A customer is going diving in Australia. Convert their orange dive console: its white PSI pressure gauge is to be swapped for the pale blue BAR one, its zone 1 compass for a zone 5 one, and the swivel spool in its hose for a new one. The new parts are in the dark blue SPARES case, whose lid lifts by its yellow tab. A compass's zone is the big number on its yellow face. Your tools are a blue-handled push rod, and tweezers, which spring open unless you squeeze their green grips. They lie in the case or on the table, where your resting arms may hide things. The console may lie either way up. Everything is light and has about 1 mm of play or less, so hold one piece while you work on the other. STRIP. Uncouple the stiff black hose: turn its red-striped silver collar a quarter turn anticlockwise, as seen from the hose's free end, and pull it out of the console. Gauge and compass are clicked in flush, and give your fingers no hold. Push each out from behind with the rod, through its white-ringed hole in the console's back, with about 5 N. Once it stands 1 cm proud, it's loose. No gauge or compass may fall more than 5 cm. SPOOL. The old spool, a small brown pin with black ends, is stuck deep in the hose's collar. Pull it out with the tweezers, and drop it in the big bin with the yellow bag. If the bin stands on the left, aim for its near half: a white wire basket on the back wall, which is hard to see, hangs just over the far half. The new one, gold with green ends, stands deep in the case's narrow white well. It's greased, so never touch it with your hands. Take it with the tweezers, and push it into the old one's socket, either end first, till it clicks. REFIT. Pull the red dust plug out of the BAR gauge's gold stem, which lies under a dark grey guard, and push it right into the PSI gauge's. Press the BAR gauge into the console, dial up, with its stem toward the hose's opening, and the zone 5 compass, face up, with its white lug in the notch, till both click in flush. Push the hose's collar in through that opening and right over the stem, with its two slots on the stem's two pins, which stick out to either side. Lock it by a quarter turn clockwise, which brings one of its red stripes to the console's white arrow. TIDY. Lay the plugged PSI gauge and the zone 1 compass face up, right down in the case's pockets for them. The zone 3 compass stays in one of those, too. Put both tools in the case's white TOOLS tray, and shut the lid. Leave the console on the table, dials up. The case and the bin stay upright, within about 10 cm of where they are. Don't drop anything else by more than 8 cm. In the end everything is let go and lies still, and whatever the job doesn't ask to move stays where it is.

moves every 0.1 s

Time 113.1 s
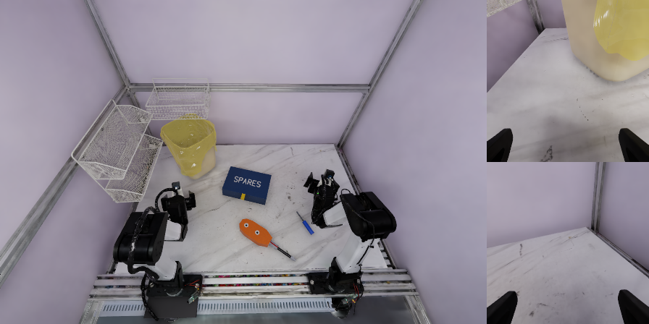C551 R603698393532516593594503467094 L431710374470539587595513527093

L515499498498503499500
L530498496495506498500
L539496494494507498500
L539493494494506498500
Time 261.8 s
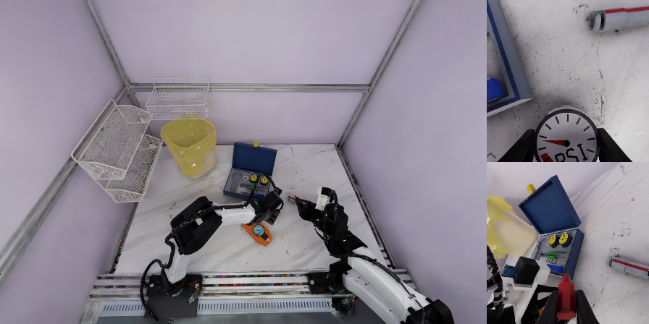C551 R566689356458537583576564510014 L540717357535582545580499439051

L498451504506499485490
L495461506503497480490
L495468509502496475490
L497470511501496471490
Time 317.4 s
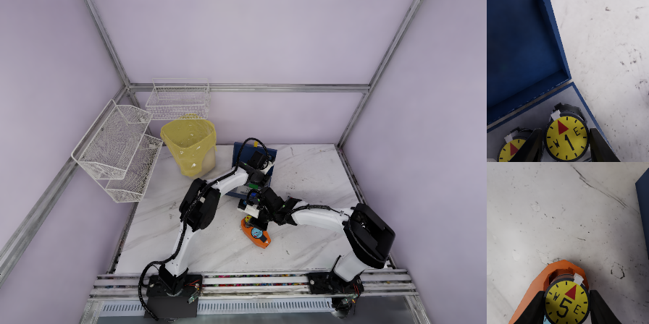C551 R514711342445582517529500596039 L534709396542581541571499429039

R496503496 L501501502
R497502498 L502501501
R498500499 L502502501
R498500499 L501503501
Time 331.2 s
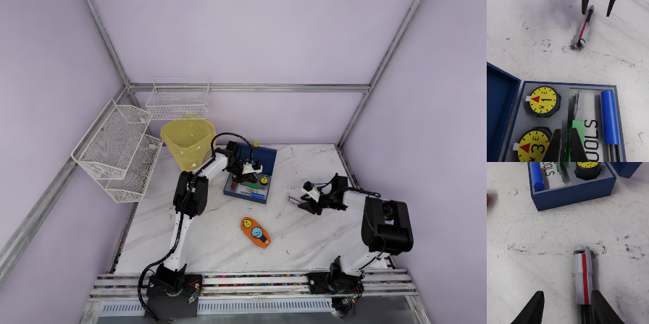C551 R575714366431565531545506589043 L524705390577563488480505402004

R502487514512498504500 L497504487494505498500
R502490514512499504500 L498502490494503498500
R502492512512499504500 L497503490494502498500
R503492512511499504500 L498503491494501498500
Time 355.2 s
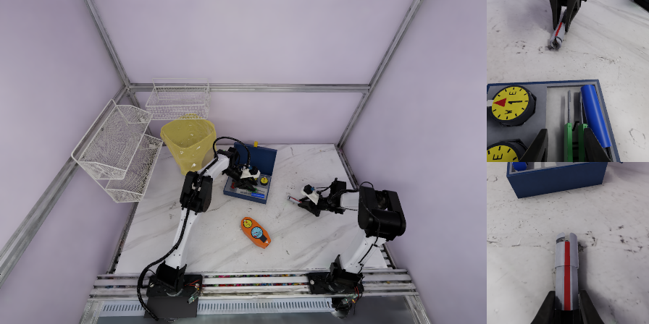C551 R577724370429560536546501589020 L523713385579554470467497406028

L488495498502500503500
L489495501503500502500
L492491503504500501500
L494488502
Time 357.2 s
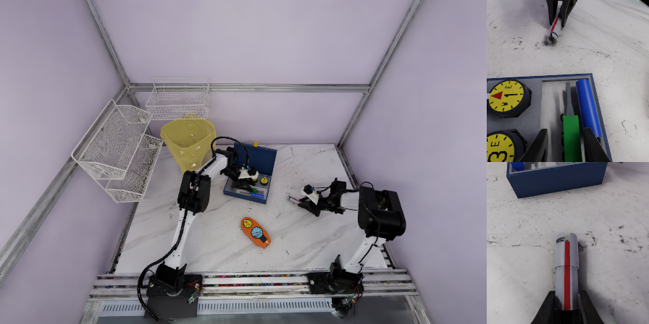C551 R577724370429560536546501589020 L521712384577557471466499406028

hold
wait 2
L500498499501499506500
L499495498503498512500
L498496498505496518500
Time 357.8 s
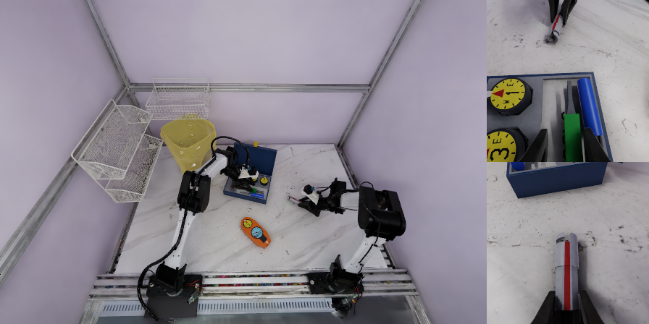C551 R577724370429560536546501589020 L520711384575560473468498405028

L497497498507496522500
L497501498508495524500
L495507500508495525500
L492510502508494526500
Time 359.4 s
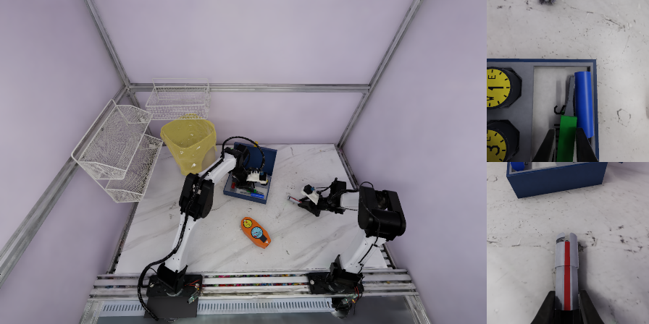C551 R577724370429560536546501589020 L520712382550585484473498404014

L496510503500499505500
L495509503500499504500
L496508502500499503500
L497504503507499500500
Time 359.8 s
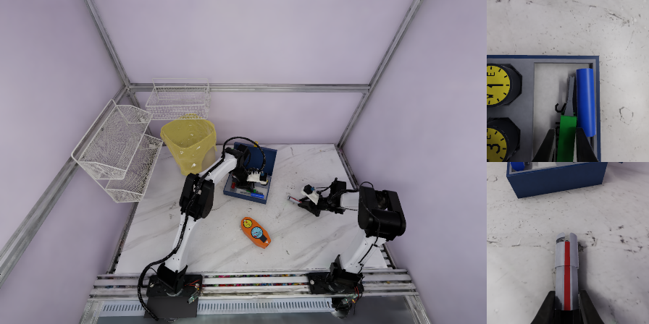C551 R577724370429560536546501589020 L520713383548587486474499403014

L499499504514499497500
L500496506520499495500
L502495509524499495500
L504495511525499495500
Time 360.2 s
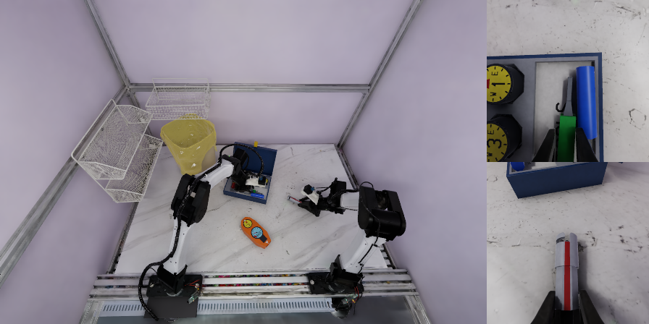C551 R577724370429560536546501589020 L520714382552585500475516405014

L504496513526498495500
L505496514526498495500
L505496515527498494500
L506496517527498494500
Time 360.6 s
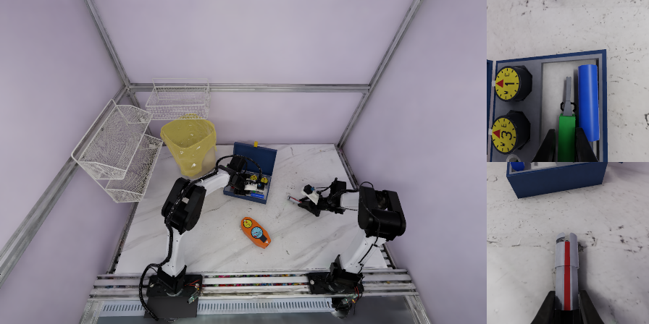C551 R577724370429560536546501589020 L520714382556581518477537410014

L506496518528498494500
L506496519529498494500
L505496516528498494500
L504496514528498494500
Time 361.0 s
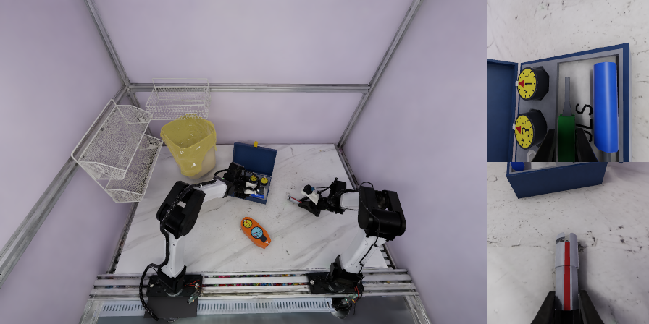C551 R577724370429560536546501589020 L521714386561570538482559422014

L503496513527498495500
L502496509520499497500
L501496506513499498500
L502496504507500499500
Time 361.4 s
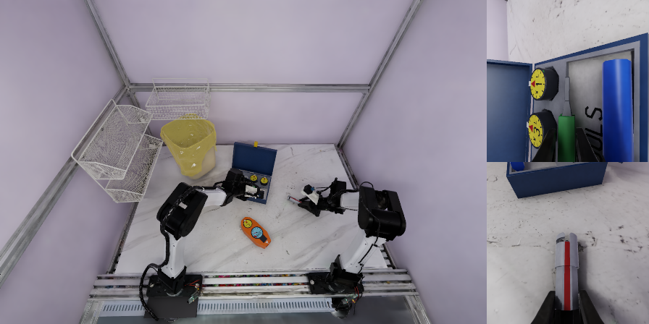C551 R577724370429560536546501589020 L521714388562560551484572433014

L502496502505501499500
L503497501503501499500
L503498500
L503498500
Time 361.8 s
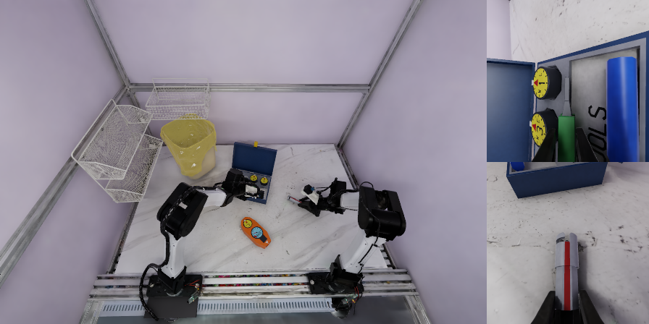C551 R577724370429560536546501589020 L521713388561559552485574434014

L503498500
L502498500
L502498500
L501498500
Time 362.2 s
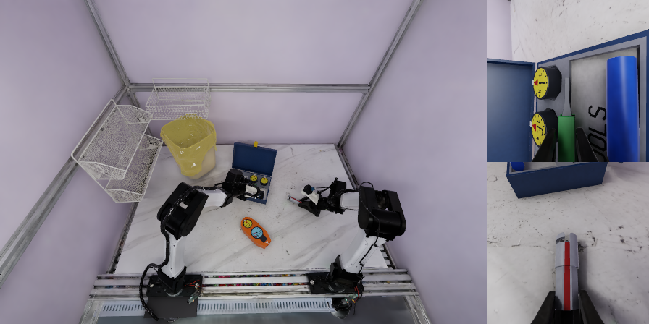C551 R577724370429560536546501589020 L521714388562559552485574435014

L501498500
L501498501
L501498500
L501498501
L503498500
L505499500
L504499500
L503499500
L503498500500500499515
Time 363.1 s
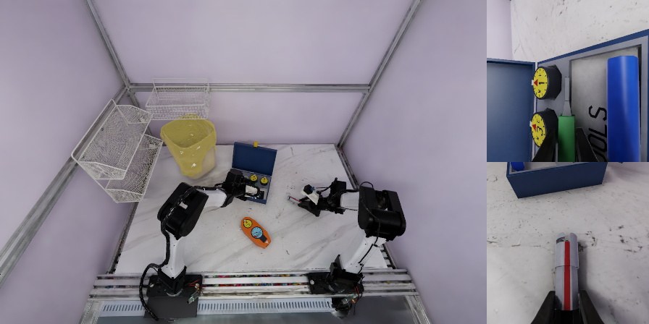C551 R577724370429560536546501589020 L521714389561559553485575435017

L503498500500501499515
L503498500500501499509
L503498499
L503498499
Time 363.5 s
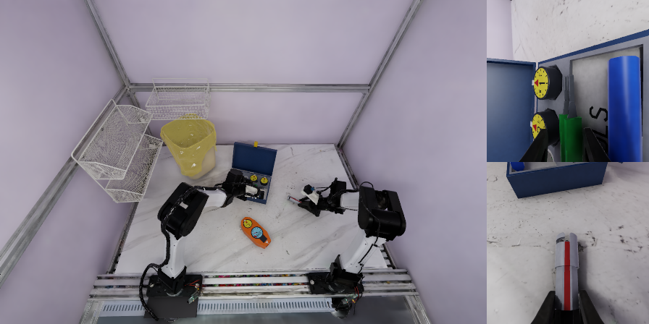C551 R577724370429560536546501589020 L521714389561558553485575436028

L503498499
L502498499
L502497498
L501495495
L500493491
L499487490492502498500
L497482489485504496500
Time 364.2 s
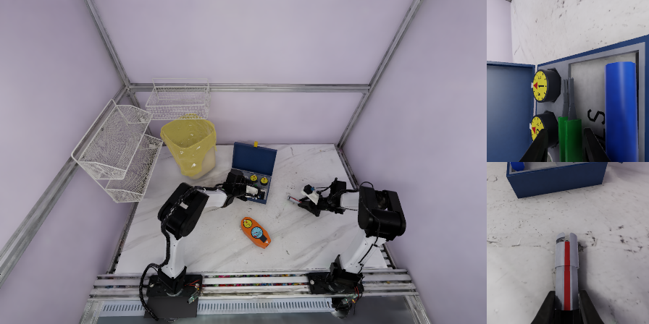C551 R577724370429560536546501589020 L522714388562559551484573434028

L497476487478506494500
L498471487475507493500
L496475490474507492500
L497482489473507492500
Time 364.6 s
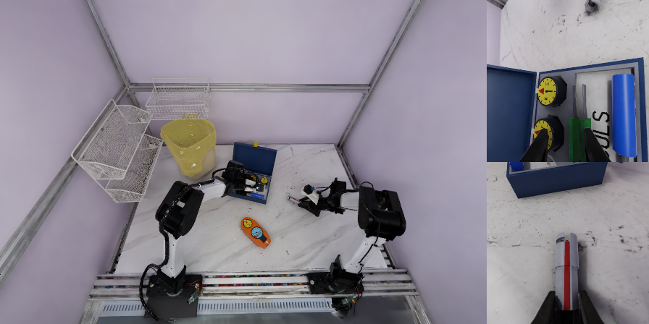C551 R577724370429560536546501589020 L523708388568564535485560421028

L498493487471508492500
L498505485468508493500
L498513484466509494500
L497512483466509494500
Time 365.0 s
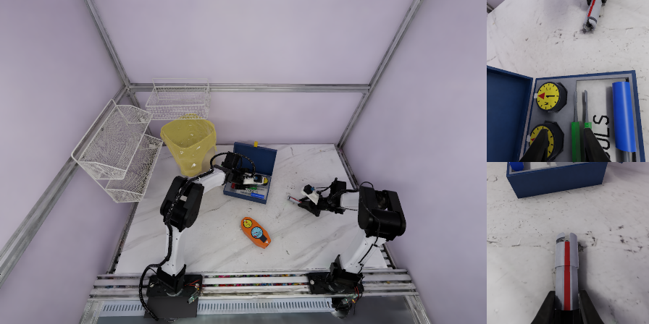C551 R577724370429560536546501589020 L523708389574566515483540410028

L497506483467509493500
L497502482467509492500
L497501482467509492500
L496501481467509492500
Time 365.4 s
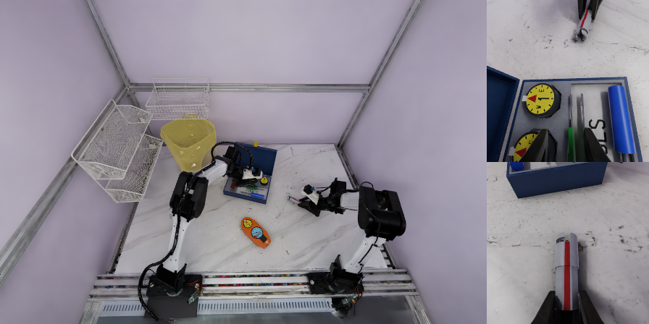C551 R577724370429560536546501589020 L524710390578562494479517404028

L495499480474507493500
L494497478481505495500
L494493479487503496500
L496491485492502496500
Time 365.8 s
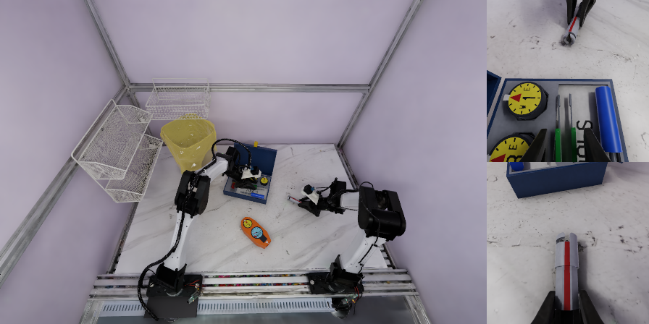C551 R577724370429560536546501589020 L524712387579559483476504403028

L497491489494502497500
L496491490494501497500
L496492492495501498500
L497493496497500498500
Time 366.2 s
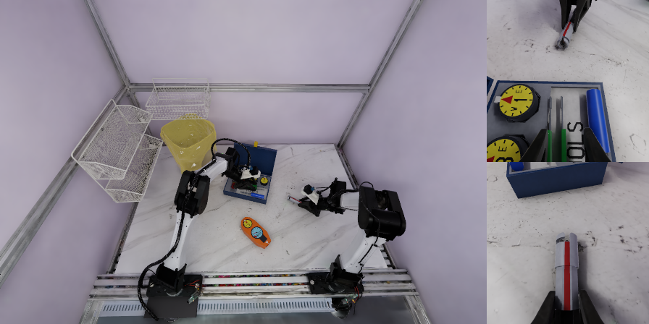C551 R577724370429560536546501589020 L523711385580556479475499403028

L498494498
L500495500
L500496500
L500497501
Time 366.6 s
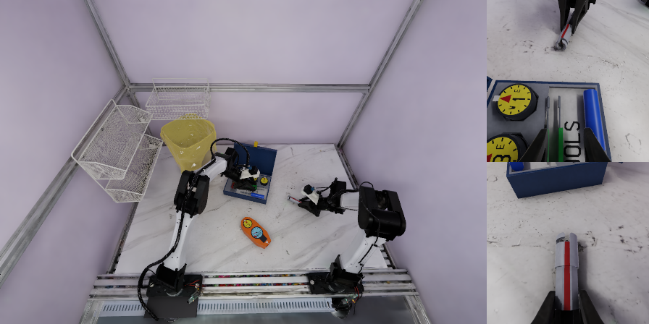C551 R577724370429560536546501589020 L523711384580555478475498403028

L500497501
L501497501
L500497501
L500497501
L500497501
L500497501
L500498501
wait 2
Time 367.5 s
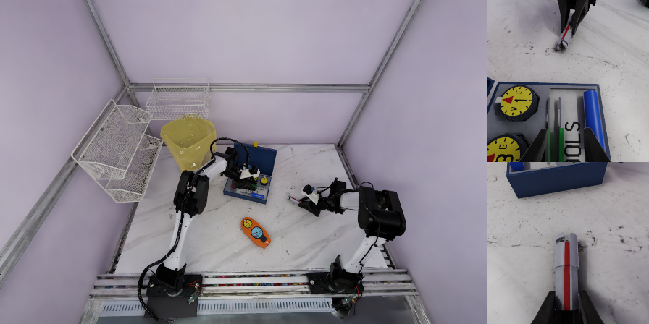C551 R577724370429560536546501589020 L523710384581555479475499403028

hold
hold
L500503503500499500500
L500505505500497501500
L500506506500496501500
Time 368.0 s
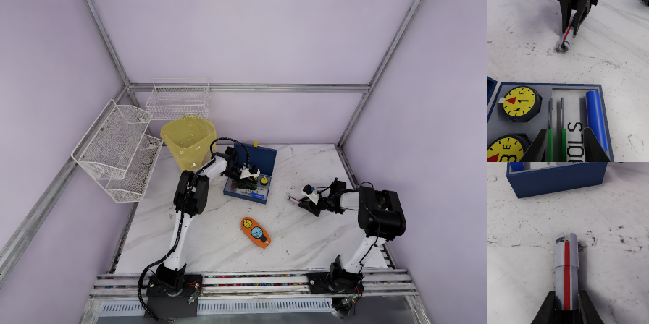C551 R577724370429560536546501589020 L523710385581555480476500403028

L499508507499495501500
L498508509499495502500
L498507510499495502500
L498506508499496502500
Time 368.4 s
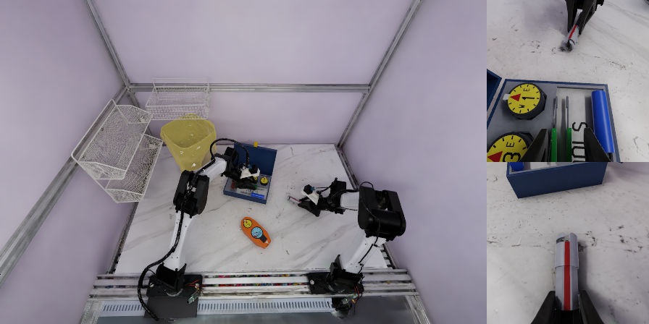C551 R577724370429560536546501589020 L523711387582554482479499402028

L498506506500497502500
L498507504500497502500
L498507504499498502500
L497507503499498503500
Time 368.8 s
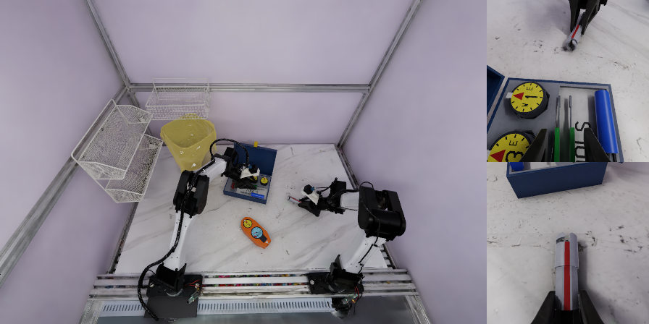C551 R577724370429560536546501589020 L523711387582554483480499402028

L497505503500498503500
L498505503
L498505503
L499504502
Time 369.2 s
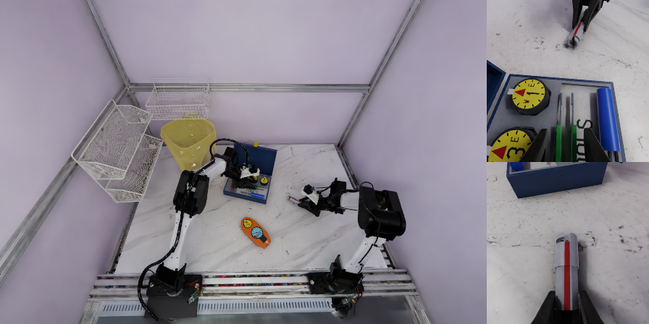C551 R577724370429560536546501589020 L523712388581556484481499402028

L499503501
hold
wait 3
L500504499
L500507499
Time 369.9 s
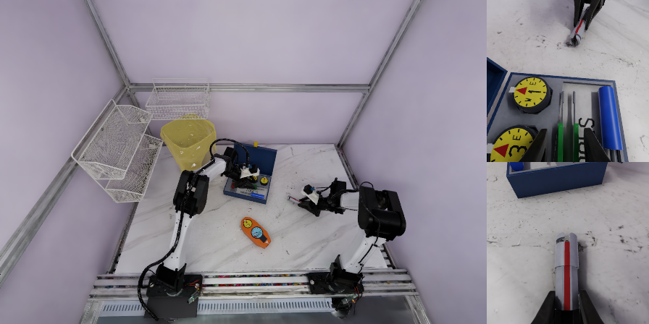C551 R577724370429560536546501589020 L523712388581556485482500402028

L500508499499500500500
L500511498498501501500
L499514497497501501500
L499515497497501501500
L500515497497500501500
L500515497497500501500
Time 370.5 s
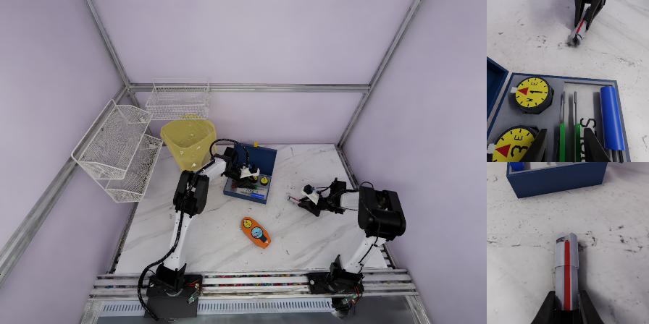C551 R577724370429560536546501589020 L523712389581556485482500402028

L499515497497500501500
L499515496497501502500
L499515496496501502500
L499514496496501502500
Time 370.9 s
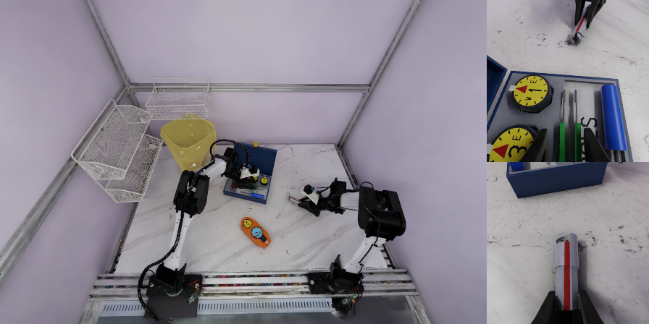C551 R577724370429560536546501589020 L523714388581556484482499402028

L499510497497500501500
L500503499
L500503498
L500503499
L500503499
L500503499
L500503499
L500503499
L500503499
L500503499
L500503499
R500485500 L500503499500500501488
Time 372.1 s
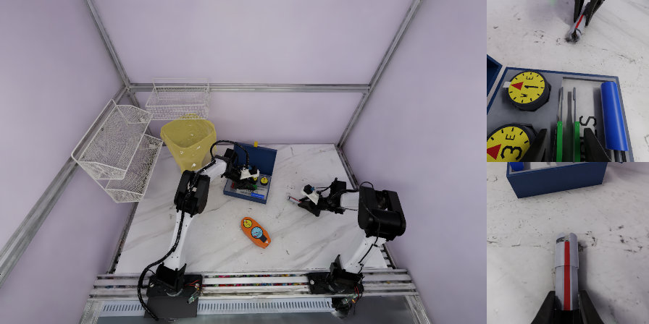C551 R577724370429561536546502589020 L523715388581556484482498402026

R500470500 L500503499500500501488
R500466501 L499503498499500501493
R501472503 L499502498
R500487500 L499502498
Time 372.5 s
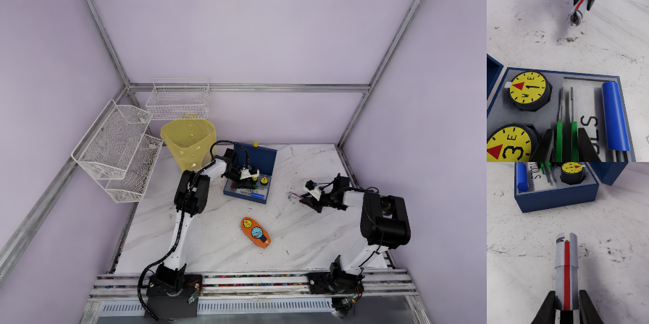C551 R578715371429560537547500588020 L523715388581556484482499402017

R499498497 L499496498499500500500
R500498498 L499489499500500499500
R500498500 L499480499
R500497501 L500473499502500497500
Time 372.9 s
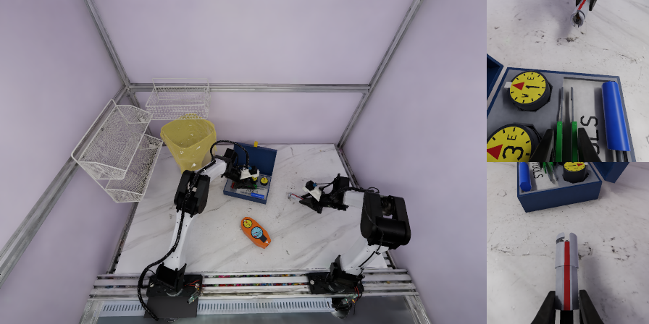C551 R577716370429561536547502588020 L523715388581556484482499402017

R500497501 L500470499502500497500
R500497502 L500465499503500497500
R501497502 L501461499503500496500
R500497502 L501458500504500495500
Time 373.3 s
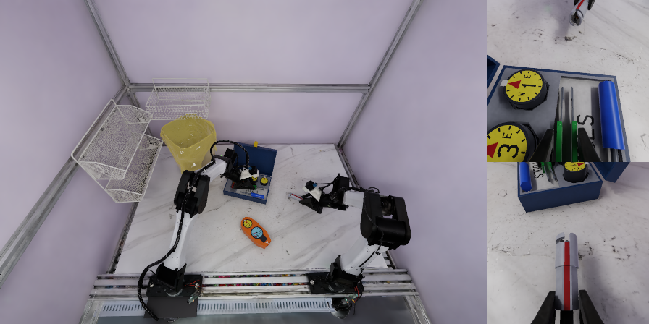C551 R577716370429561536547502588020 L522715387580557483482496402017

R500497502 L502455502505500494500
R500498501 L503452504507500494500
L503450505508500493500
L503447506509500493500
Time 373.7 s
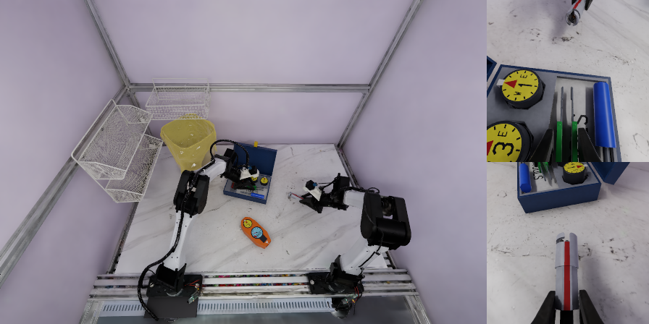C551 R577715371429561536547501589020 L522714386580557482482494402017

L504448506509500492500
L504451506508500493500
L504454506508501493500
L504456505508501493500
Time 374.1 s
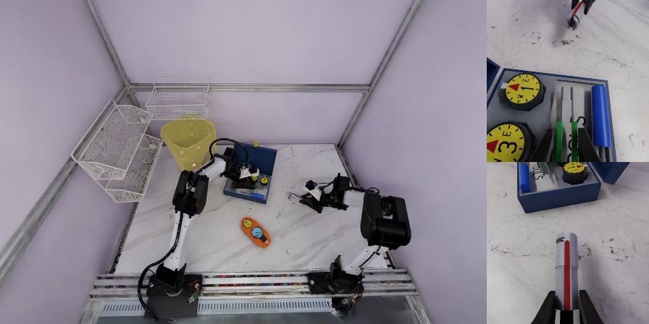C551 R577715371429561536547501589020 L522712386580557482483494402017

L504456506509501493500
L504456508509501492500
L504456508509501492500
L504458507509501493500
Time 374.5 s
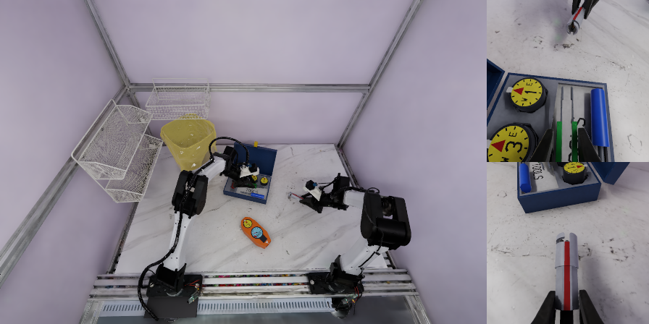C551 R577715371429561536547501589020 L522708387581557484483497402017

L503466505507501493500
L503479502504501495500
L502494501501501497500
L501504500
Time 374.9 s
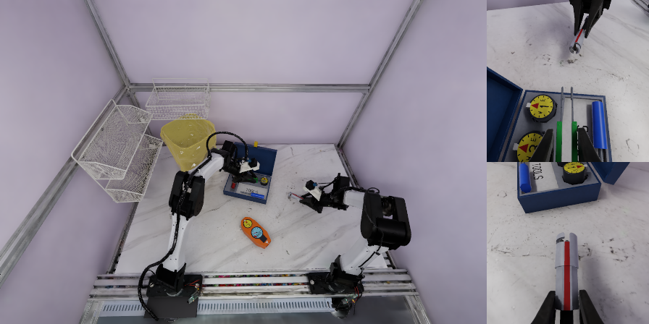C551 R577715371429561536547501589020 L523700388583554487482503402017

L501506500
L500506500
L500506501
L500506501
L500506500
L500506500
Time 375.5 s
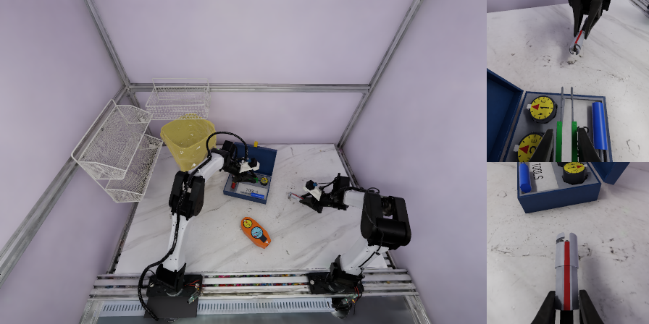C551 R577715371429561536547501589020 L523699388584553487482504402017

L500506500
L500506500
L500506500
R488493495506497499490 L494503492505499500500
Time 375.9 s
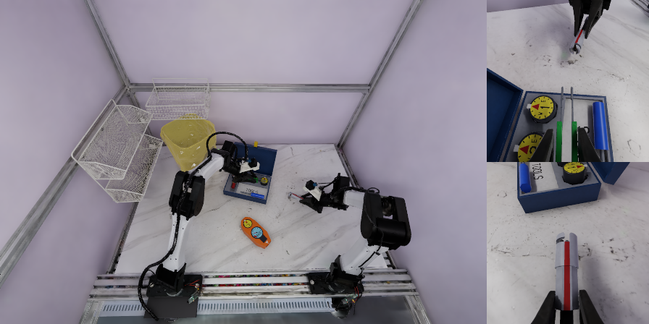C551 R577715371429560536546501589020 L523700388584553487482504402017

R475486491512494498490 L488499485513498500500
R474486489513493498490 L486494484514498500500
R472485490514493498490 L486474491523497499500
R473485492515494497490 L486466497531497498500
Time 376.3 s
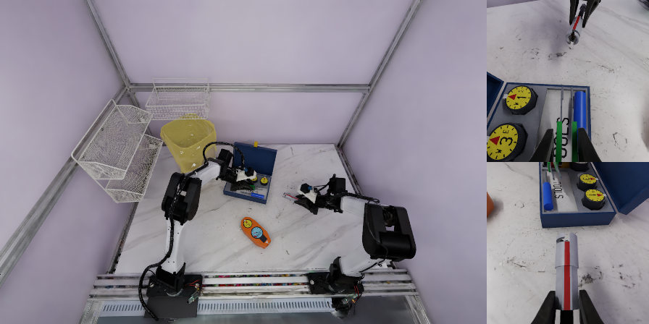C551 R568709366426556538538487592020 L519704380584553490482510402017

R476489493513495497490 L486473496527496500500
R474487493515495497490 L486478496527496500500
R475486495516496496490 L485480497528495501500
R479490496514497496490 L485484496524495501500
